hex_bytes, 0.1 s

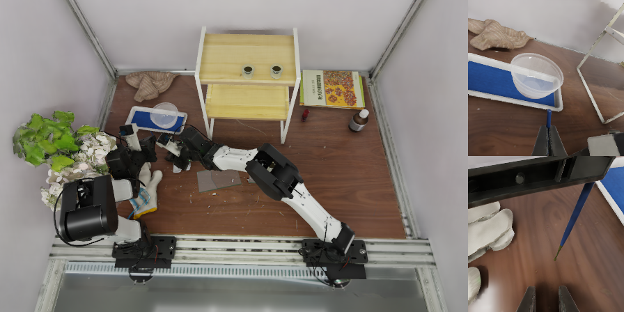R -264 936 484, -81 54 22, 29 3 96, 23. L -308 852 510, 28 31 91, 93 -33 -17, 2. Camera 949, -2 89 46, 100 2 0

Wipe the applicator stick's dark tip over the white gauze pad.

8767F27F08038727E4C2B80C7DC7FE800800800FFF
